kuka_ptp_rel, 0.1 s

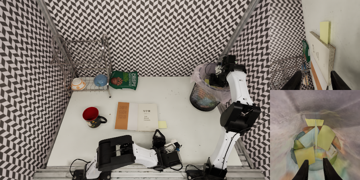R joints -15 122 125 -67 -1 0, 492 -431 198, 43 -11 -90, -25 -97 0, 24. L joints -82 116 61 -8 -70 30, 210 -56 66, 95 -3 -32, -32 3 -95, 48. Camera -115 69 877, 63 1 -77, 0 -100 -1

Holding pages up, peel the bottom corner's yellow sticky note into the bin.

R: PTP_REL {A1 -0.12, A2 -5.16, A3 -2.59, A4 2.56, A5 -0.17, A6 0.51}
R: GRIP(29.6)
L: PTP_REL {A1 -0.03, A2 0.09, A3 0.05, A4 -0.13, A5 -0.11, A6 -0.25}
L: GRIP(48.6)
